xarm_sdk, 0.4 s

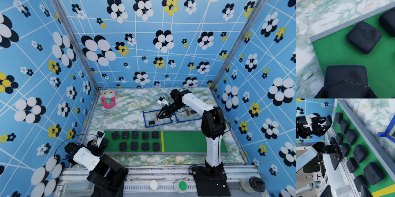R 314 -17 172, -35 81 -47, 30 -38 -87, 38. L 167 373 79, 63 -25 -73, -43 -90 -6, 52. Camera -112 64 893, 63 0 -77, -1 -100 -1
right.set_servo_cartesian([314.4, -16.7, 172.0, -118.5, -6.3, 26.6])
right.set_gripper_position(354)
left.set_servo_cartesian([167.4, 372.6, 78.9, -175.5, -42.6, -28.5])
left.set_gripper_position(481)

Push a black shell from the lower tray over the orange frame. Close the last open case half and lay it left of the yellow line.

right.set_servo_cartesian([312.3, -17.0, 172.4, -118.5, -6.3, 26.6])
right.set_gripper_position(353)
left.set_servo_cartesian([163.5, 359.1, 58.7, -180.3, -44.2, -25.7])
left.set_gripper_position(351)
